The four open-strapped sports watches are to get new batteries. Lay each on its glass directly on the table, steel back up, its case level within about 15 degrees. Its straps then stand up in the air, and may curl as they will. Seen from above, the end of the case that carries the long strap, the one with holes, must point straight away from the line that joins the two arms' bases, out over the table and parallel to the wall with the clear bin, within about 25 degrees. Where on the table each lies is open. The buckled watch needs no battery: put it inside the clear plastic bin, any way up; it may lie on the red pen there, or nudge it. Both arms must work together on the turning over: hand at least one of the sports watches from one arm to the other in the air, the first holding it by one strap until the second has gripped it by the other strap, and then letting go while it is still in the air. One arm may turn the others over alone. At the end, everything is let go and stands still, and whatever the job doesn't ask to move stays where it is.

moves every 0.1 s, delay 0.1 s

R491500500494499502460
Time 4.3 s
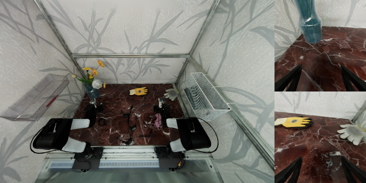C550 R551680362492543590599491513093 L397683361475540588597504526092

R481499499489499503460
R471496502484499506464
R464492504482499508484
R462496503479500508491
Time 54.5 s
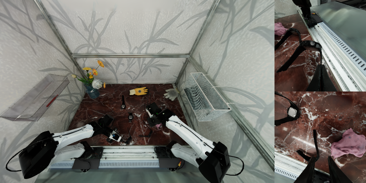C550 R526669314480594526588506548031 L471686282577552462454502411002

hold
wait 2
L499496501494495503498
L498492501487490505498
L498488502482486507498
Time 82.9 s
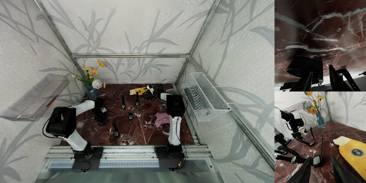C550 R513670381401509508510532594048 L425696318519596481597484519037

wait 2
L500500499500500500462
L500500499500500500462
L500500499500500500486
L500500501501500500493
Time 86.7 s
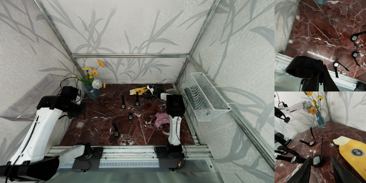C550 R513670381401509508510532594048 L403638317489593535590495543008

L468454504519484516493
L467452504520484516493
L467450505521484516493
L467449505521484516493
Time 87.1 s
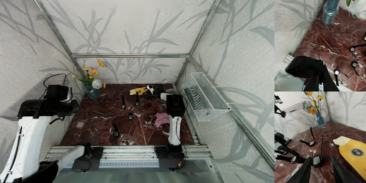C550 R513670381401509508510532594048 L396624316473582550585497552008

L467447506521484516493
L465446508521483517493
L463444509521482517493
L458444510521480516493
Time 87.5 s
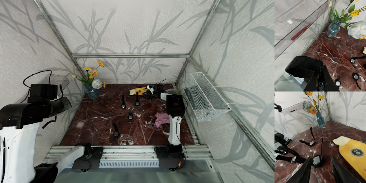C550 R513670381401509508510532594048 L388609316456568559579498561008

L454443512520478516493
L451452515516477513493
L450460518513478511493
L454471520509481509493
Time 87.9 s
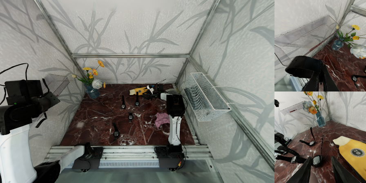C550 R513670381401509508510532594048 L375595315437553557564494577008

L453479519506482507493
L452482518506483505493
L450482515506482504493
L450486514506482502493
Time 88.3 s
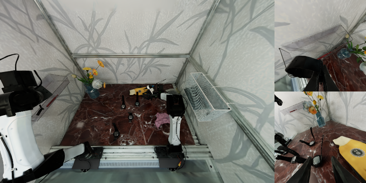C550 R513670381401509508510532594048 L362592318427552544548494587008

L449492514505482500493
L455497512504484499493
L463512511502487496493
L472523510501489493493
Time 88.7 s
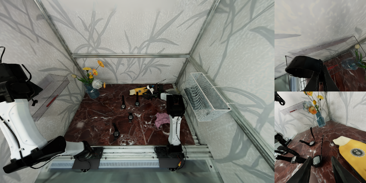C550 R513670381401509508510532594048 L349592320421553532533493594008

L479521509502492494493
L484525510501495494493
L487527511501497495493
L489526511501498496493
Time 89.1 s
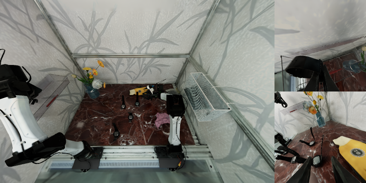C550 R513670381401509508510532594048 L347600319425561525527494596008

L490518510503498498493
L490506509506498501493
L490502508506498502493
L490501508506498502493
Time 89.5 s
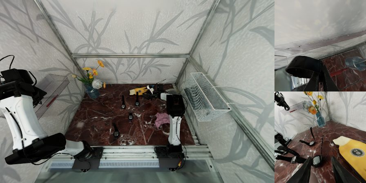C550 R513670381401509508510532594048 L347606319428565524527495596008

L490503508505498502493
L489505508504498502493
L489506508504498501493
L489505508505498502493
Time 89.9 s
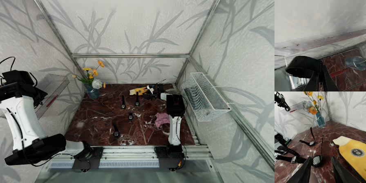C550 R513670381401509508510532594048 L347609320430567523527495596008

L489502508505498502493
L490499508505498503493
L490496508505498504493
L490496507505498504493
